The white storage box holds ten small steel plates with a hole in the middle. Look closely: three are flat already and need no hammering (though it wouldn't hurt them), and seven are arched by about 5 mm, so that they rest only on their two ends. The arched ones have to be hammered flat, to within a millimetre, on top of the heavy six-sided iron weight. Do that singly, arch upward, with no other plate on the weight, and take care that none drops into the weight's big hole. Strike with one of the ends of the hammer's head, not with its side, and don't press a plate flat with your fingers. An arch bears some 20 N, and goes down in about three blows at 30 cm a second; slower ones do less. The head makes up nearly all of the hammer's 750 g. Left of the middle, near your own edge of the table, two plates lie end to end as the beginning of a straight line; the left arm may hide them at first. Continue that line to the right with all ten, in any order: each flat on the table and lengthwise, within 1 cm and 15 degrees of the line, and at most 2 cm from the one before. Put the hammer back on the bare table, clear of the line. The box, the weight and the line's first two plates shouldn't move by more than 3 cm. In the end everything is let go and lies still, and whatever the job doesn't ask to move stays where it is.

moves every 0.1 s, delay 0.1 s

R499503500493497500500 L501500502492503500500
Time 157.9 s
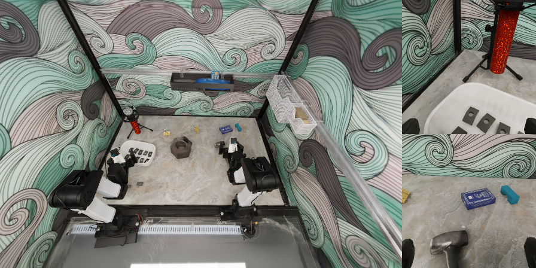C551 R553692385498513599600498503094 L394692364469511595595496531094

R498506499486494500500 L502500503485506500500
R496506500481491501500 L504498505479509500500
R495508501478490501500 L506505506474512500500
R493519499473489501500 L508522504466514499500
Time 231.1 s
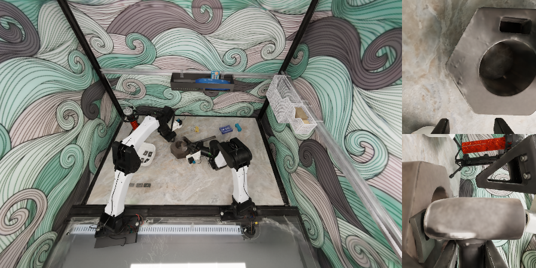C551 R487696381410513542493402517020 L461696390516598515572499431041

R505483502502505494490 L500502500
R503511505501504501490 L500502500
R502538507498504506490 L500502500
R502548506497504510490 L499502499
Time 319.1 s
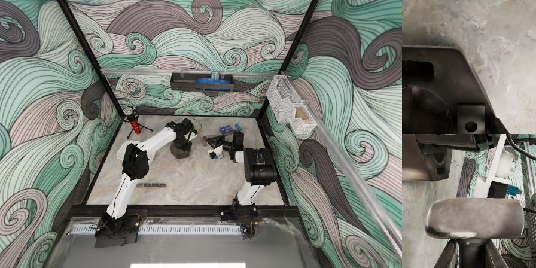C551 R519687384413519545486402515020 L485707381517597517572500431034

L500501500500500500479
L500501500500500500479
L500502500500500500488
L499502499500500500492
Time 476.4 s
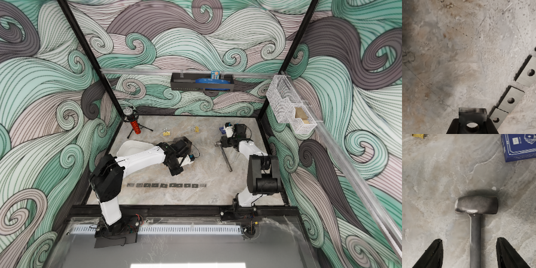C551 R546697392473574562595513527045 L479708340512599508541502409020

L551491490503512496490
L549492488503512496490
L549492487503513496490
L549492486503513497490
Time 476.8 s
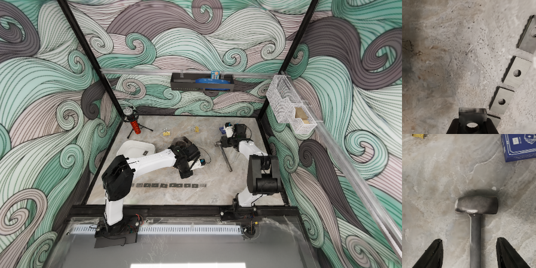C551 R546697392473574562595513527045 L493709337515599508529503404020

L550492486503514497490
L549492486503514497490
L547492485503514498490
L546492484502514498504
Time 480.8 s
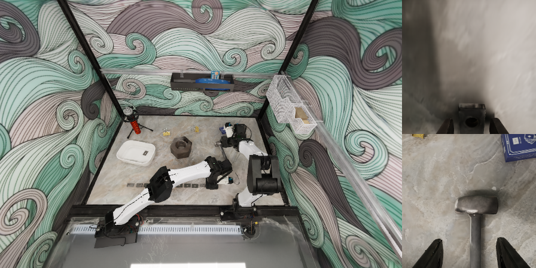C551 R546697392473574562595513527045 L523725325504600500497500400034

L478452517505490489500
L476455525505487489500
L473462526504485491500
L470469524503485493500
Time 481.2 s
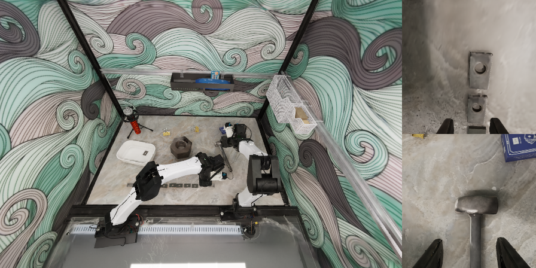C551 R546697392473574562595513527045 L513714331510599503506502400034

L468470520503486494500
L468469520504486494500
L467468520504485493500
L466472521504485493496
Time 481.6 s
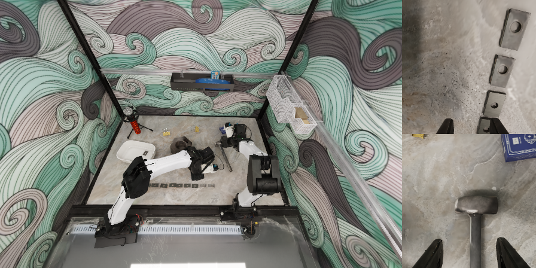C551 R546697392473574562595513527045 L502709336510599504519502402034

L464476522504485494500
L464482522504485494500
L463485521504485495500
L463487520504485495500
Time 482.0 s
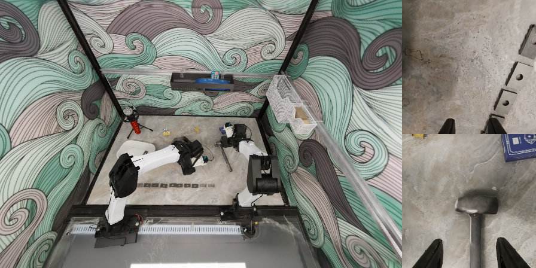C551 R546697392473574562595513527045 L489706342511599507532503405031

L463487521505486494500
L463487522505486494500
L463487522505486494500
L464487522505486494500
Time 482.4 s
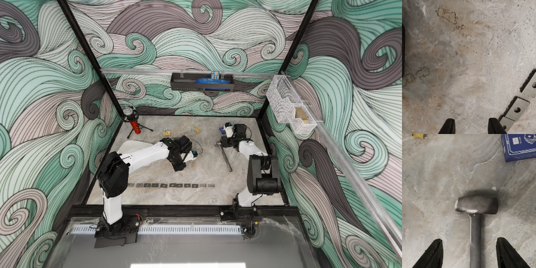C551 R546697392473574562595513527045 L476706349511599510545503411031

L464488520505486494500
L464489519505487494500
L464489519505487494500
L465489520504487494500
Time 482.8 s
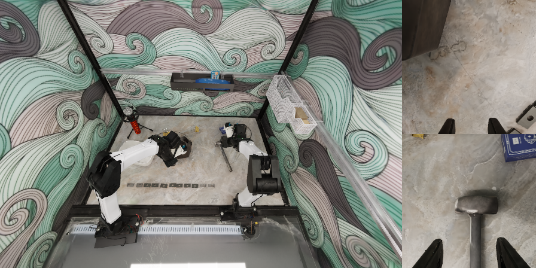C551 R546697392473574562595513527045 L462706355511599513558504418031

L465489520504488494500
L465489519504488494500
L465489517504489495500
L465489517505489495500
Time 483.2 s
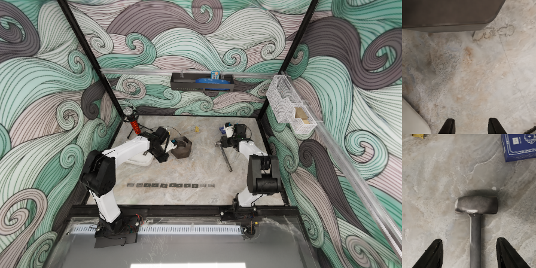C551 R546697392473574562595513527045 L450706362511598515569503428031

L465489517505489495500
L465489517505489495500
L464489518505489495500
L465489518505490495500
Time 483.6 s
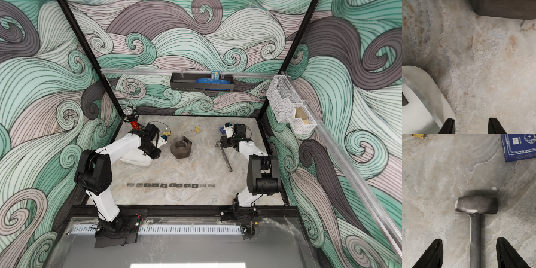C551 R546697392473574562595513527045 L437705368510598518579503438031

L465489519505490495500
L466490521506490495500
L466490523506490495500
L467494525506489496500
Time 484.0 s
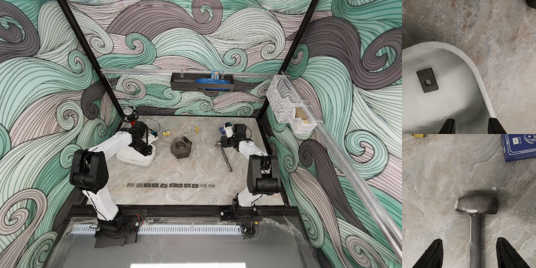C551 R546697392473574562595513527045 L423704372510597521586502449031

L467499524505489496500
L479500518504492496500
L488509513504492496500
L496514511504492496500
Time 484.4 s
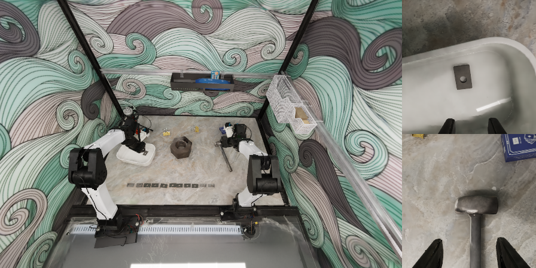C551 R546697392473574562595513527045 L414706377509597523591502458031

L498519510504491496500
L500516505503492497500
L500515503503493497500
L500512504503494497500
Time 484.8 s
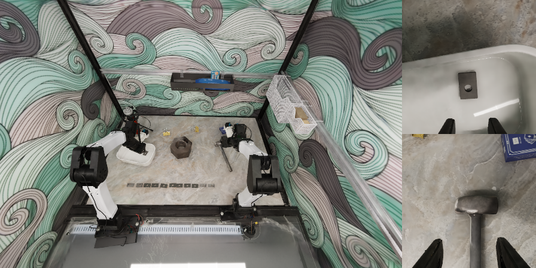C551 R546697392473574562595513527045 L414711378509597524593501463031

L500512504503495498500
L500512504503496498500
L500511502502496498500
L500510502502496498500
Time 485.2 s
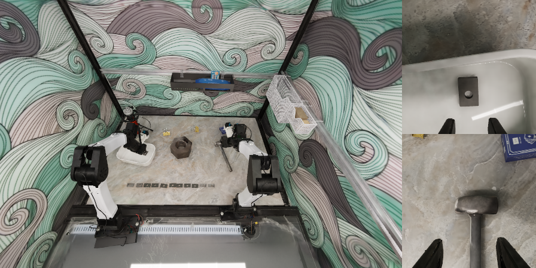C551 R546697392473574562595513527045 L414715379509596525593501464031

L500510502502496498500
L499511501502496498500
L499508501502496498500
L499505501502497499500
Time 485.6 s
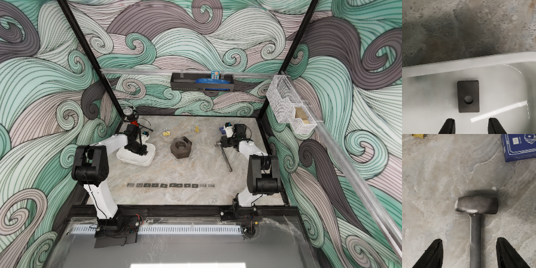C551 R546697392473574562595513527045 L414717379509596526594500466031

L499502501502497499500
L499501501501497499500
L499502500501497499500
hold
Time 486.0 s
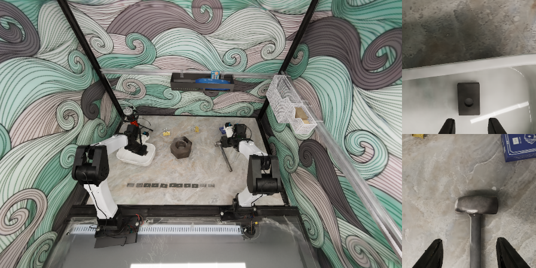C551 R546697392473574562595513527045 L414717379509596527594501466031

hold
hold
L500498501
L500498501
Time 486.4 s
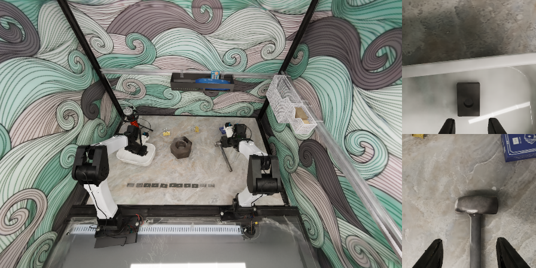C551 R546697392473574562595513527045 L414718379509596527595500468031

hold
hold
hold
hold
L500498500
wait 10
L501503505
L501506509
L502508512
L502509513
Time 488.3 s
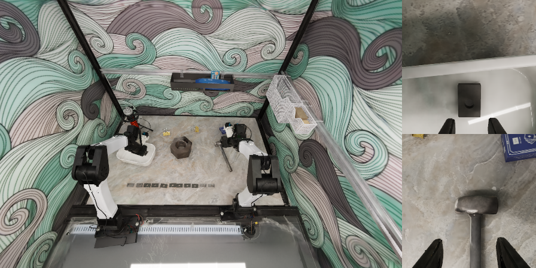C551 R546697392473574562595513527045 L414718380509596527595500469031

L501512512
L502515508
L502515507
L501514506
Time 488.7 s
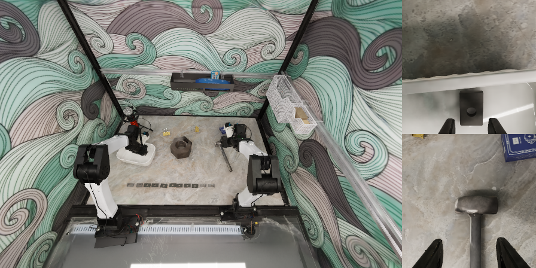C551 R546697392473574562595513527045 L414720381509595528595500469031

L502515505
L502517503
L501519502
L501518501
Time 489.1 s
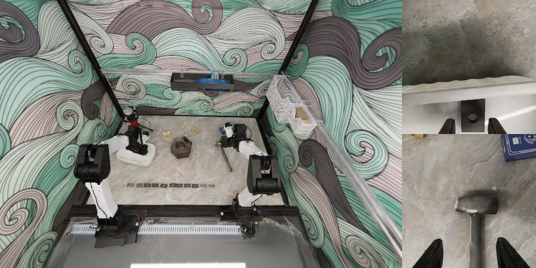C551 R546697392473574562595513527045 L414720383509595530595501469031

L502517500
L502515499
L501515499
L501515499
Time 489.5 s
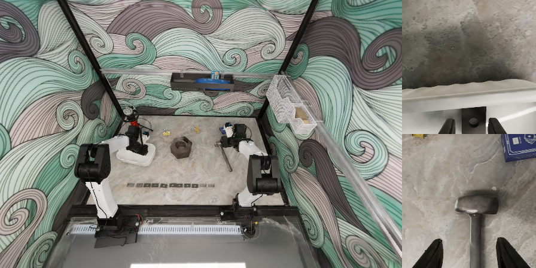C551 R546697392473574562595513527045 L414721383509595530595501469031

L502515499
L501513498
L501506499
L501502500
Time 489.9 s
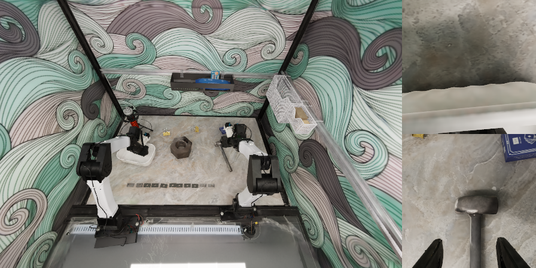C551 R546697392473574562595513527045 L414724383509596528595500469031

L501502500
L501502500
L500502500
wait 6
L500502500500500500482
L500502500500500500482
L500502498499500500490
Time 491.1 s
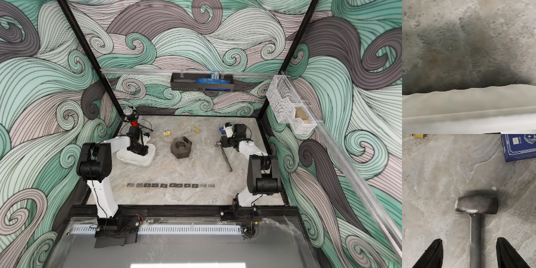C551 R546697392473574562595513527045 L414724383509595529595500469022

L500502498499500500491
L500502498499500500491
L500502498499500500491
L500481498
L500460498
L500439499500503499490
L501422502503506499490
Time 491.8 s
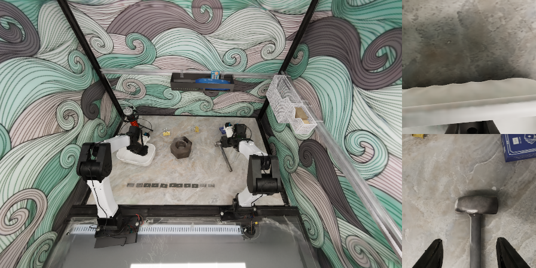C551 R546697392473574562595513527045 L414721382509597524595499469022

L512425496505510498490
L522436488506514498490
L533458480504515498490
L541473478503516498490
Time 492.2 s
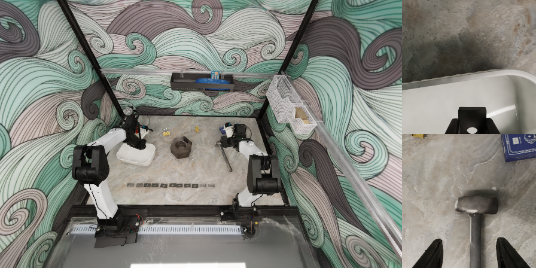C551 R546697392473574562595513527045 L417705382512596526592500461022

L546482477504516498490
L544484477505514498490
L542481480507513497490
L542478486509513496490
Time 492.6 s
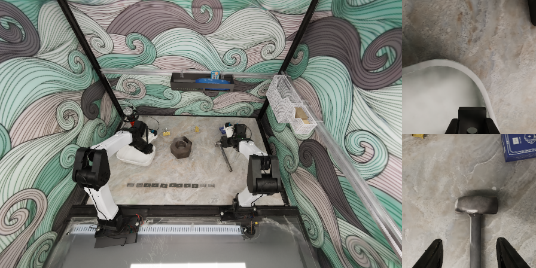C551 R546697392473574562595513527045 L430707373515597521585498448022

L543477488509512496490
L543479487509512496490
L544480486508512496490
L543481485508512496490
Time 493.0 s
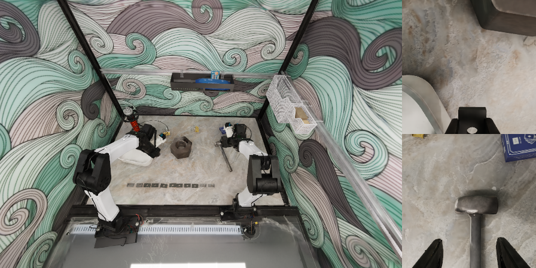C551 R546697392473574562595513527045 L443707368519596521577498437022

L543480486508511495490
L542480486508511495490
L542480486508510495490
L542479486508510494490
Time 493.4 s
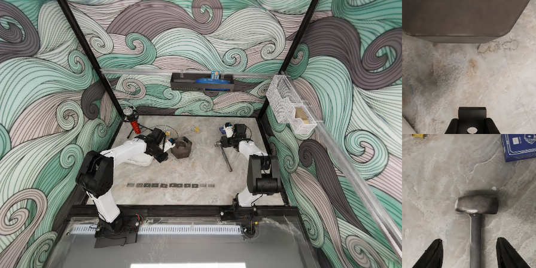C551 R546697392473574562595513527045 L456708362523596519568499427022

L542480486508510494490
L542480486507510494490
L543480486507510494490
L543482486506510494490
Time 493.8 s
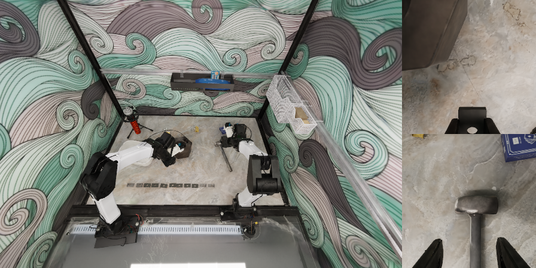C551 R546697392473574562595513527045 L469708356526595518558499419022

L544483487506510494490
L545484488506510494490
L546485489506510494490
L547485489506510494490
